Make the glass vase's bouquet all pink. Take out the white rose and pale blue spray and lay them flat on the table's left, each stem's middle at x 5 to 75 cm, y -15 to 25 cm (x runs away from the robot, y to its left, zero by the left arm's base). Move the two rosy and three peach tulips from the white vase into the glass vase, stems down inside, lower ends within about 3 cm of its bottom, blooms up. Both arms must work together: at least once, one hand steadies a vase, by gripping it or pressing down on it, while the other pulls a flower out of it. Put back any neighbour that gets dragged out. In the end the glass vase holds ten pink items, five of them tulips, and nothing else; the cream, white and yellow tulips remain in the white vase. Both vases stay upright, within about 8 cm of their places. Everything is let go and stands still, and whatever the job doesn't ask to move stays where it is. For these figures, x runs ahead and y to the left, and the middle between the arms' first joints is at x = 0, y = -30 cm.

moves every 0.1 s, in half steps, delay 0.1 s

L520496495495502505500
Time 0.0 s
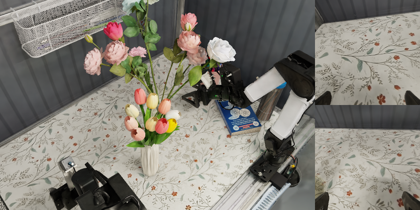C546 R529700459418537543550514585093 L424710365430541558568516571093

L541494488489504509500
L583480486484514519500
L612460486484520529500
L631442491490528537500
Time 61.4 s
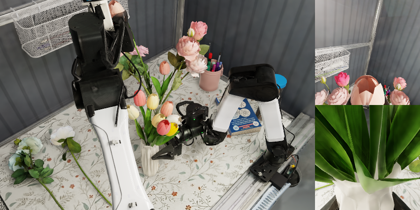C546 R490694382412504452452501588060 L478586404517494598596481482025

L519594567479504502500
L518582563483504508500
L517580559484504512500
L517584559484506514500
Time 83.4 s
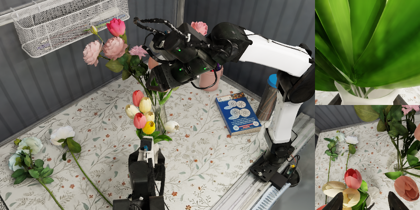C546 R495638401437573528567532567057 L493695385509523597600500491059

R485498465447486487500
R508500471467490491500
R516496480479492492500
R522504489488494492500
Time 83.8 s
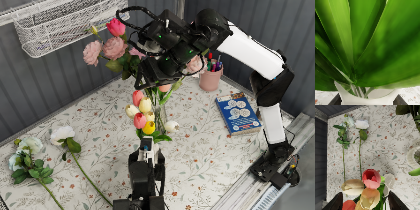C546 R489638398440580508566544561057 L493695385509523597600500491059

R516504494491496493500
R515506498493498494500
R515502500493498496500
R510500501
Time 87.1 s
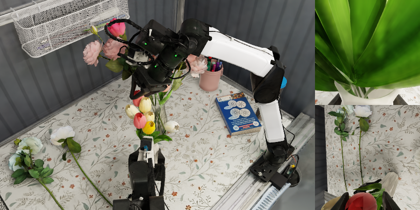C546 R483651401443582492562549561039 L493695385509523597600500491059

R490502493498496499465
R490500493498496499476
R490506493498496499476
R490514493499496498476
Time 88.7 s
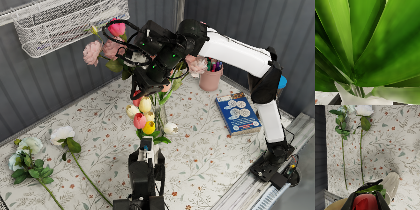C546 R482651400444582491561549562024 L493695385509523597600500491059

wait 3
R503482511500508506490
R509466521499514512490
R524444527500518516490
R541422532500520523490
R556392524502516530490
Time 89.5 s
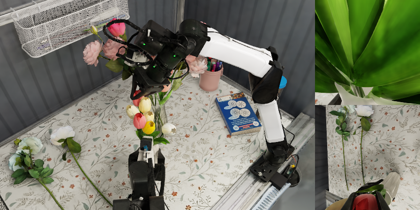C546 R482650400442581491562550561024 L493695385509523597600500491059

R567376521503514534490
R571372507505504535490
R569382497505496533490
R572394493507488529490
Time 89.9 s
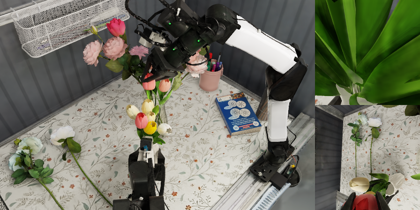C546 R491632400430571494554559559024 L493695385509523597600500491059

R579400491509482527490
R588396489508476529490
R596390485509472534490
R604390483511468536490
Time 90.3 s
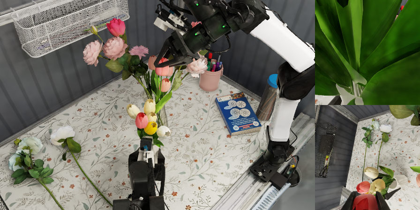C546 R498620399422562491543563564024 L493695385509523597600500491059

R607394480510464538490
R623400474512458541490
R638402466513450543490
R656390469524446556490
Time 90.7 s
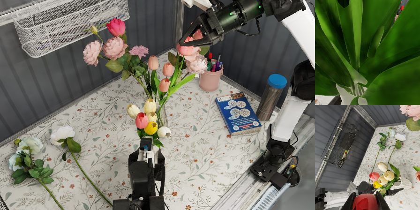C546 R515601399412544480516567573024 L493695385509523597600500491059

R666376471535444570490
R628390471552444573490
R588410460566442568490
R524454459568444552490
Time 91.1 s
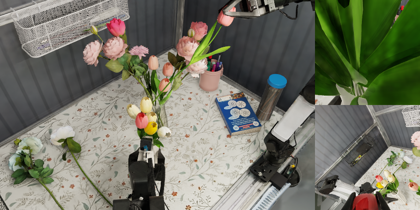C546 R537582402406518471484550585024 L493695385509523597600500491059

R484482477565454543490
R456514494544476523490
R442532507528492506490
R458526509515504500490
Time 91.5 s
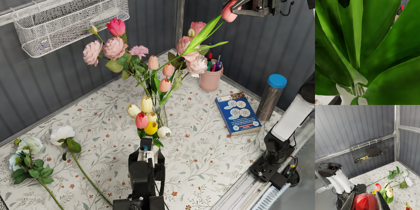C546 R535579398412511454457521588024 L493695385509523597600500491059

R480512511510508501490
R498502508508508502490
R505500504505506504490
R506500502504504501490
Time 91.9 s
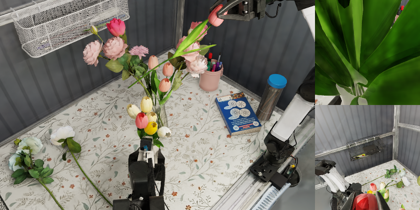C546 R530582399412514455458518589024 L493695385509523597600500491059

R506500500
R507500498
R507500498
R507502498
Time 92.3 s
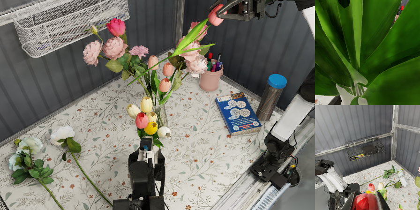C546 R530582399411513457459516590024 L493695385509523597600500491059

R505502497
hold
hold
hold
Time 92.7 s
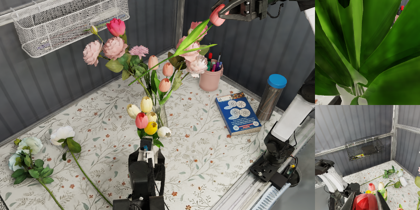C546 R531582399411514457459516590024 L493695385509523597600500491059

hold
hold
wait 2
R493510519500520494506
R485520537499540487500
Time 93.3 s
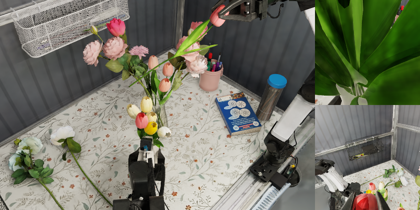C546 R531582399411514458460516590024 L493695385509523597600500491059

R485528548495556480500
R486534550492564475500
R487540554485568473500
R486544558481570472500
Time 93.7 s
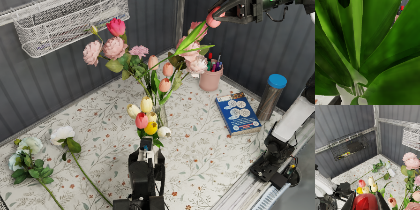C546 R529586403405522478482519597024 L493695385509523597600500491059

R482546557476570473500
R479546554473568476500
R469542552472564482500
R459538551471562486500
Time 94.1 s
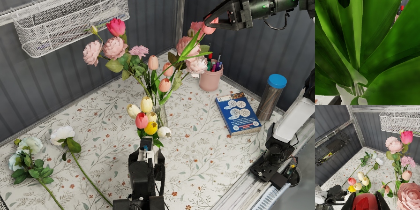C546 R527592407406535502513528595024 L493695385509523597600500491059

R448542546472558488500
R443548542472556488500
R444548536476552489500
R445548532477550492500
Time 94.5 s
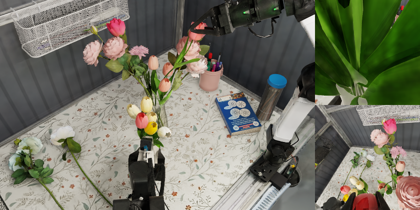C546 R519599410412544519537537585024 L493695385509523597600500491059

R444550528481548493500
R445552524481548493500
R444560522486546490500
R443568517489544489500
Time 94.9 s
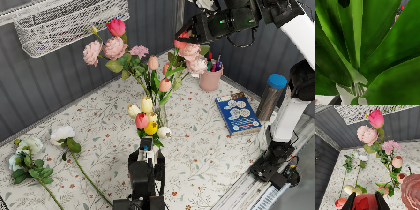C546 R510608413421552532556541572024 L493695385509523597600500491059

R442570515493542488500
R444570514495540488500
R445574518499536487500
R447574518501532488500
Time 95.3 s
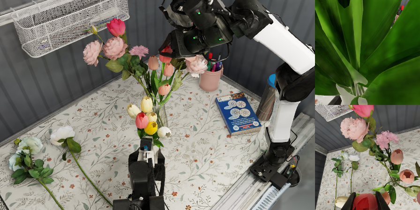C546 R501620413433561542571537560024 L493695385509523597600500491059

R451576520502526486500
R451582520500520484500
R453590520498510479500
R457592521494504476500
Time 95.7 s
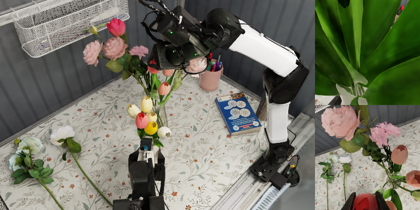C546 R494630415441565548579532552024 L493695385509523597600500491059

R464574525493498479500
R467558528492496483500
R477532516494496490520
R486514506497496497520
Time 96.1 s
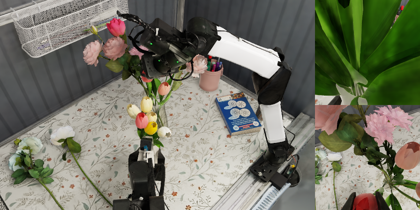C546 R488643420451573547583524550027 L493695385509523597600500491059

R492508498499496498513
R494508498
R496506501
R496506501
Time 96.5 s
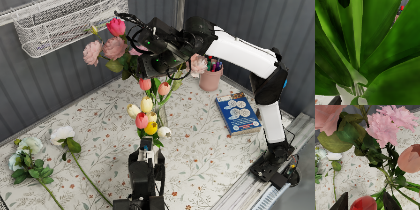C546 R488643420450574546582524551044 L493695385509523597600500491059

R496506501
R496506501
R498506501
R498504501
